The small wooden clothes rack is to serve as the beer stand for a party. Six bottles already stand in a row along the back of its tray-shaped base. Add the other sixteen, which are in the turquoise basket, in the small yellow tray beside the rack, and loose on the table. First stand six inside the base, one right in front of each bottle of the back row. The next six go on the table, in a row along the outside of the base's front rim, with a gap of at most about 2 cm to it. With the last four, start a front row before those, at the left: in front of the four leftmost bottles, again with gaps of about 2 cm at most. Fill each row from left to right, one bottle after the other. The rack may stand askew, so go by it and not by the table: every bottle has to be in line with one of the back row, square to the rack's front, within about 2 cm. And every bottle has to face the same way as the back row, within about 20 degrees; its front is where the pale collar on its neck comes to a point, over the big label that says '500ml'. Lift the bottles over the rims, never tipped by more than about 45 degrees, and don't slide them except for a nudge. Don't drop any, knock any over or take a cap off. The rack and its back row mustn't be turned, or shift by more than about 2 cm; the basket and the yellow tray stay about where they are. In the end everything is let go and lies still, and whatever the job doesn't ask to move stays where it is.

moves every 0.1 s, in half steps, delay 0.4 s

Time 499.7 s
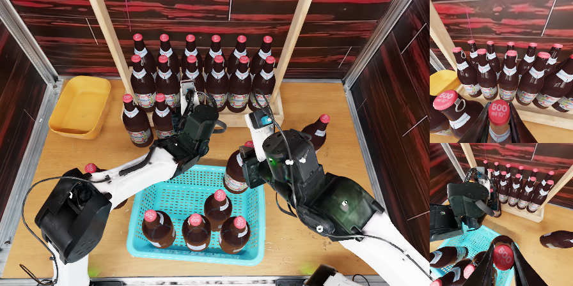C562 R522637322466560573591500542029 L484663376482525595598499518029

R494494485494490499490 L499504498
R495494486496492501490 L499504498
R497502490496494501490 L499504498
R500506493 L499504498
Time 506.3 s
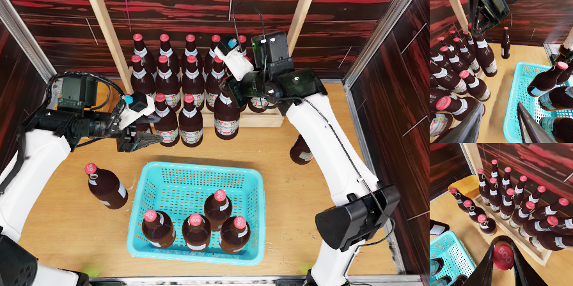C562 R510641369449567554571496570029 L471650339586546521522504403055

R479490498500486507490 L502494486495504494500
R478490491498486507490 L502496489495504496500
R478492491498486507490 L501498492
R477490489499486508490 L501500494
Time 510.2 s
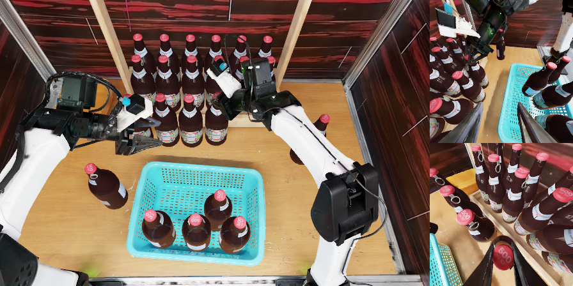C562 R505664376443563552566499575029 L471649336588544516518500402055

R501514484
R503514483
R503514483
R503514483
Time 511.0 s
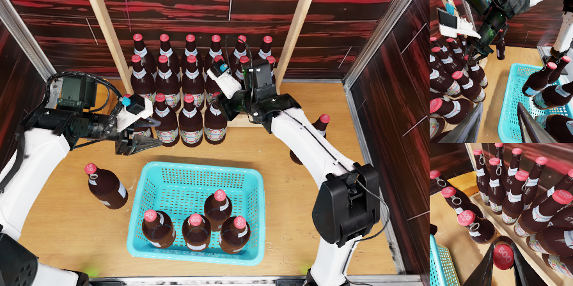C562 R505664376441561553566498575029 L471649336588544516518500402055

R502514489
R502512489495502496490
R503514490493502498490
R503514490493502498490
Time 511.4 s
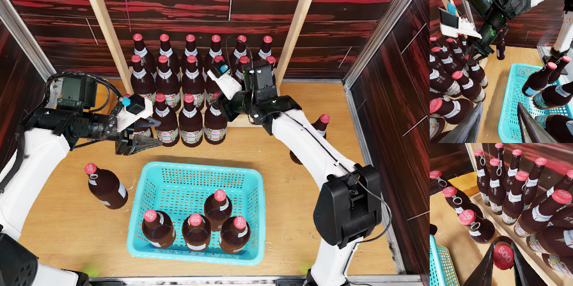C562 R505664375441560554566497575029 L471649336588544516518500402055

R504514495494502499490
R504512495494502499490
R504512495494500499490
R502512496494500499490
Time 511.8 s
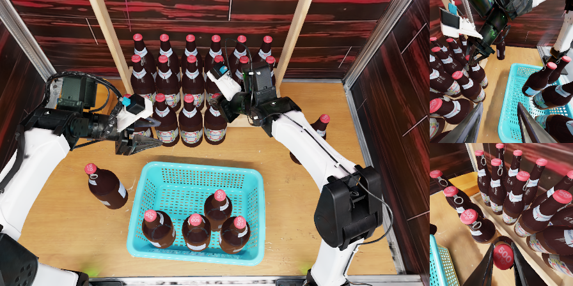C562 R505664375441560554566496575029 L471649336588544516518500402055

R502512496
R502512496494500499529
R502512496494500499529
R503512498496500498525
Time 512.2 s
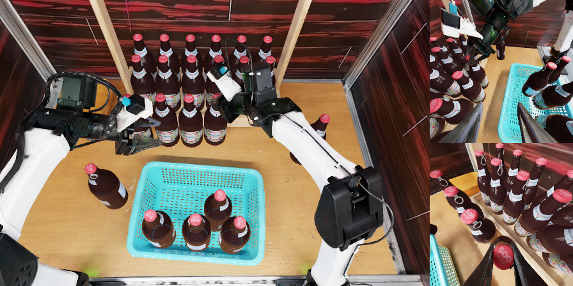C562 R505664374441560554566497575029 L471649336588544516518500402055

R504522499495500496500
R504532502494502495500
R504532502491502494500
R509518498492502496500
R511504494493502498500
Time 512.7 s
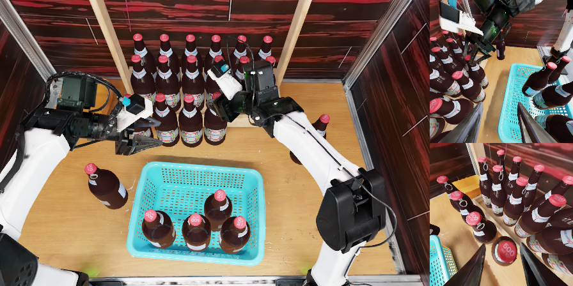C562 R505661374440558555566497575056 L471649336588544516518500402055

R520478487
R530452480
R539418471
R545388464504498502500
R546392448503494500500
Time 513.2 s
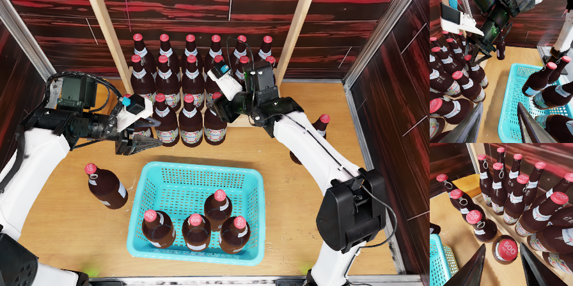C562 R505662373440560554566498575056 L471649336588544516518500402055

R543416434499488496500
R534456415494484492500
R530482406491482492500
R526496414491484492500
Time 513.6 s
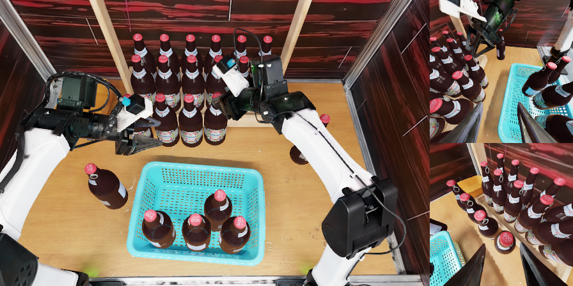C562 R509652370440560554566499575056 L471649336588544516518500402055

R525506409491486492500
R522512409491486492500
R519518419492488493500
R517514415494486492500
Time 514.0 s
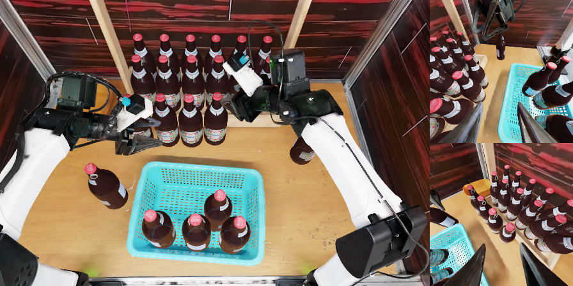C562 R513641359438560550562498579056 L471649336588544516518500402055

R517514413495486494500
R514516425495488494500
R511516420494486495500
R510516416494486495500
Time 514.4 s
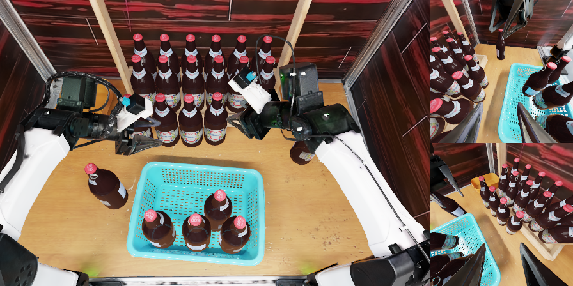C562 R517641346437563546558498582056 L471649336588544516518500402055

R508520430492488493500
R509518424492488493500
R511518420495486494500
R512526409492486493500
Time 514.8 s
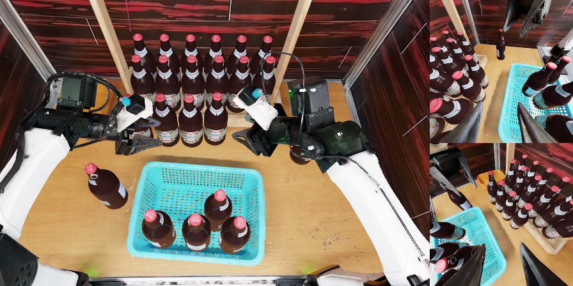C562 R519641335436564543554498584056 L471649336588544516518500402055

R514524405492486493500
R511520410494486492500
R511524414492486493500
R512528419491488492500
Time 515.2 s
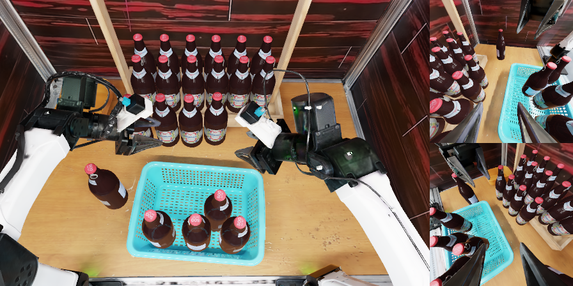C562 R520642324435565539550498587056 L471649336588544516518500402055

R514530425491490492500
R512530429491490492500
R514532435493492490500
R513532440493494490500
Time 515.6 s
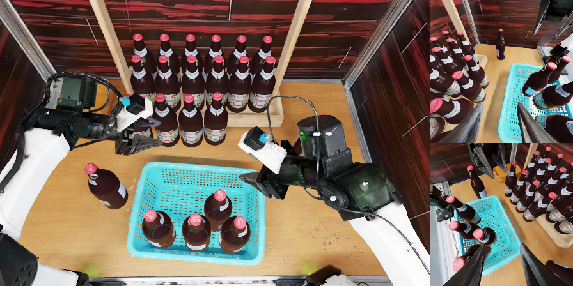C562 R521642312433566535544497590056 L471649336588544516518500402055

R514532445493494490500
R513532450493496490500
R514534455492498489500
R513534460492500489500
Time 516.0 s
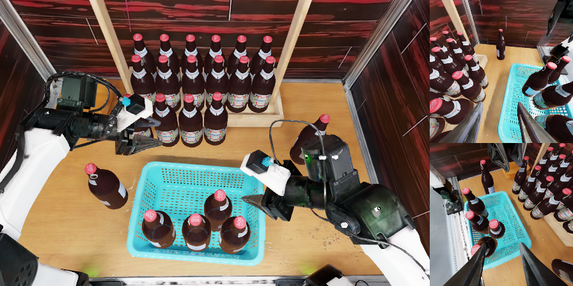C562 R522644300432567530538498592056 L471649336588544516518500402055

R514534465493500490500
R513530478493502490500
R511528482494502492500
R509526486494502492500
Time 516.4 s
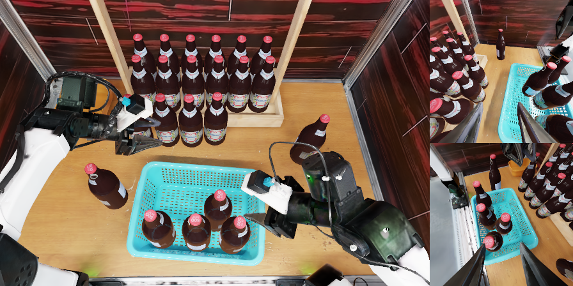C562 R522646293432568527534497594056 L471649336588544516518500402055

R508528484492502493500
R509528486494502492500
R508526484494502492500
R509522488495502494500
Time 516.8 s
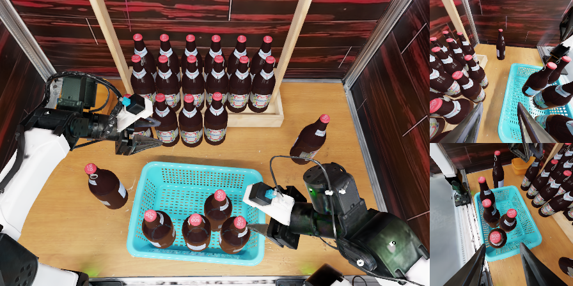C562 R523647288432568526532497595056 L471649336588544516518500402055

R508522491495502494500
R508524491494504492500
R510522493494504492500
R508520494495502494500
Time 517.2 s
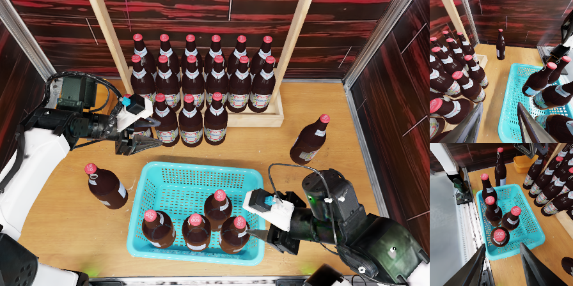C562 R523649285432569525531497595056 L471649336588544516518500402055

R509518498495504494500
R509518498495504494500
R508516501495504494500
R507516500495502494500
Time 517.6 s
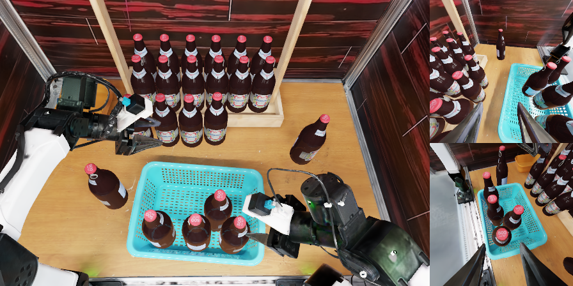C562 R523650284432569524531497595056 L471649336588544516518500402055

R507514500496502495500
R504512499
R503508500
hold
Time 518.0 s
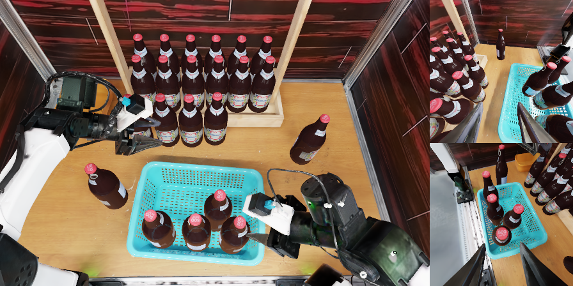C562 R524650284432570524531498595056 L471649336588544516518500402055

hold
hold
R492508503
R486516505
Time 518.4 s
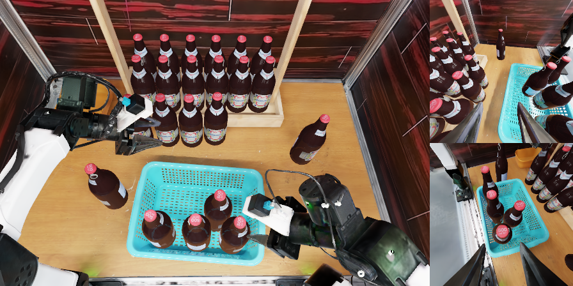C562 R524652284434571523532499595056 L471649336588544516518500402055

R480526510
R471526514
R464526519
R461524521505502504500
R464520522506504505500
